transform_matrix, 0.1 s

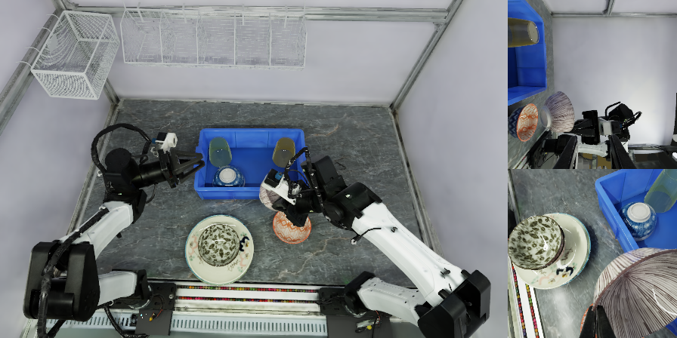R 208 -72 202, 19 65 -73, 92 -37 -9, 4. L 302 138 267, 34 -94 0, 0 0 100, 28. Camera -104 -15 930, 50 1 -86, 3 -100 1
right matrix: 0.333 0.923 0.191 0.208 0.659 -0.373 0.653 -0.072 0.674 -0.092 -0.733 0.202; gripper: 0.004
left matrix: 0.941 -0.003 0.338 0.302 0.338 0.004 -0.941 0.138 0.001 1.000 0.005 0.267; gripper: 0.028

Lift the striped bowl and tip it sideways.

right matrix: 0.263 0.939 0.222 0.227 0.438 -0.321 0.840 -0.047 0.860 -0.123 -0.496 0.250; gripper: 0.000
left matrix: 0.942 -0.001 0.337 0.302 0.337 0.004 -0.942 0.138 -0.001 1.000 0.004 0.267; gripper: 0.029
